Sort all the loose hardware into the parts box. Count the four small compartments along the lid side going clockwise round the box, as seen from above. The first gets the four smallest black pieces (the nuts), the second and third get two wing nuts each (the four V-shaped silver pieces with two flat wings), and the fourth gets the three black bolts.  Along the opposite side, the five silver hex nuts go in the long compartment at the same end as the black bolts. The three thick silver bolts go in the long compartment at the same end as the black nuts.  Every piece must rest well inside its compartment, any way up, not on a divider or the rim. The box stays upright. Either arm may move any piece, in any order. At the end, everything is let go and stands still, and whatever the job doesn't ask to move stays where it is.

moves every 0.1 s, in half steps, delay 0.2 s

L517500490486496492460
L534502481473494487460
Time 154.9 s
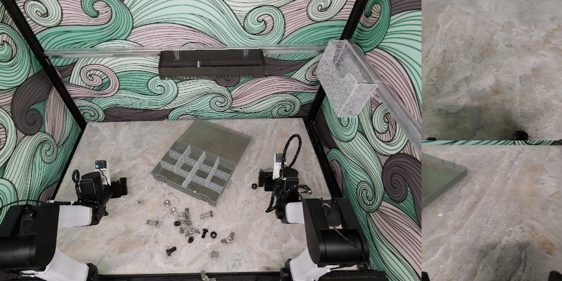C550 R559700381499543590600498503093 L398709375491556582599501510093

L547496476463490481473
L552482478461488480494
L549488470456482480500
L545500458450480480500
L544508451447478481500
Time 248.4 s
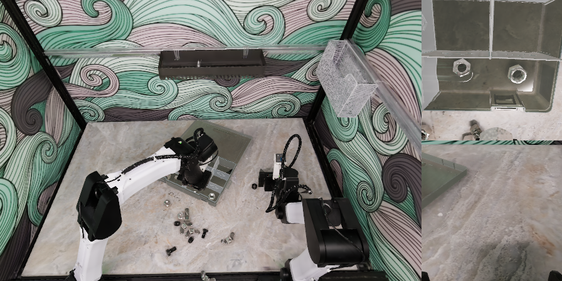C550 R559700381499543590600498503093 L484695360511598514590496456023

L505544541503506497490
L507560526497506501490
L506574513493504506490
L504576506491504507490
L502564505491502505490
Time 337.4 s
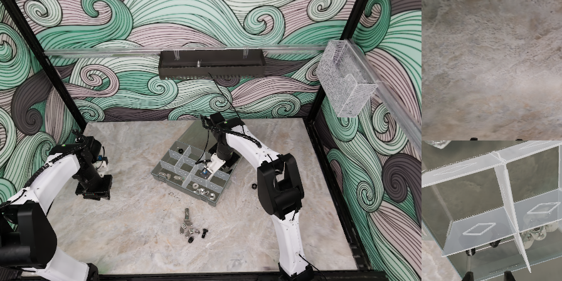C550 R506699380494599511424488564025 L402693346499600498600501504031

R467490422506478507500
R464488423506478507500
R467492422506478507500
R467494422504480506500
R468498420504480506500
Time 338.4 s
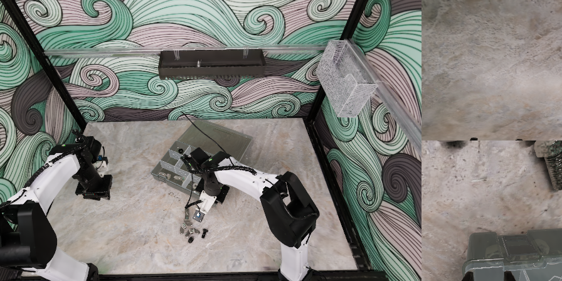C550 R496705348494600507409491540025 L402693346499600498600501504031

R472500424501486507500
R478500433500490506500
R482500443500492506500
R489496463500496506500
R492494467500498506500
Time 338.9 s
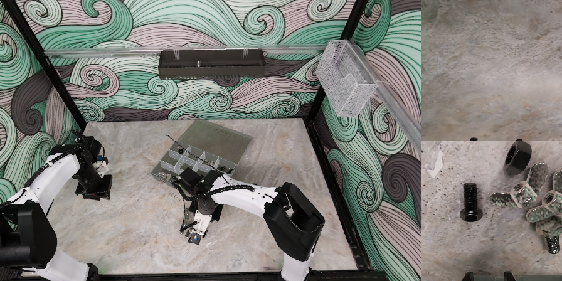C550 R491707333493600506404491528025 L402693346499600498600501504031

R493494469500498506500
R493494465500498506500
R495494465
R495494470498498506500
R496494472
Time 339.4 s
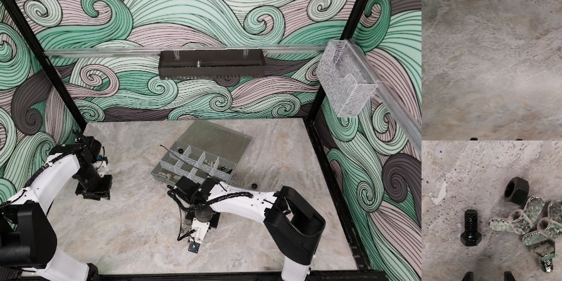C550 R488708328492599506403491524025 L402693346499600498600501504031

R496494472498498504500
R499494471
R501492477
R503492482
R503492486
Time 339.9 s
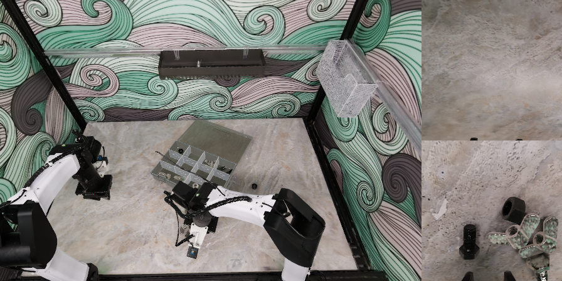C550 R487709325492599506403490522025 L402693346499600498600501504031

R505492487
R505492487
R505490487
R502490490
R499494493
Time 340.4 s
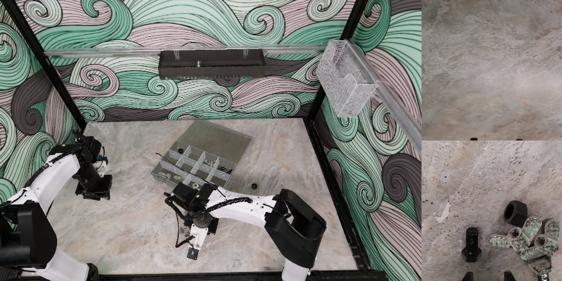C550 R487709324491599506403490522025 L402693346499600498600501504031

R500502494
R502504494
R502502496
hold
hold
